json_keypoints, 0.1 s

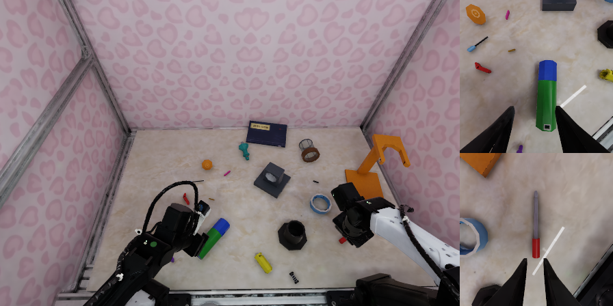R 196 -310 64, 14 -26 -96, -86 -51 1, 25. L 196 186 95, 48 -35 -81, -60 -80 -1, 62. Camera -108 85 871, 63 -1 -78, -1 -100 0
{"right": {"points": [179.0, -279.2, 178.5, 215.4, -298.7, 63.6, 176.6, -321.5, 64.0]}, "left": {"points": [138.7, 227.3, 191.7, 171.3, 152.9, 94.2, 220.7, 218.8, 95.2]}}

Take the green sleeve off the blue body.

{"right": {"points": [178.9, -279.2, 178.4, 214.9, -298.9, 63.4, 176.8, -321.3, 63.9]}, "left": {"points": [131.5, 221.4, 187.4, 157.6, 149.9, 85.9, 208.2, 215.0, 86.5]}}
